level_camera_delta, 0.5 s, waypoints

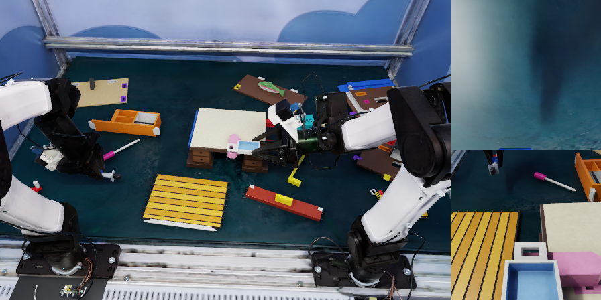R 76 575 535, -96 25 8, 9 4 100, 34. L -299 623 496, 25 97 2, 11 -5 99, 16. Camera 686, 0 74 68, 100 0 0

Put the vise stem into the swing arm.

R500503498502500500466 L488474497505521515484
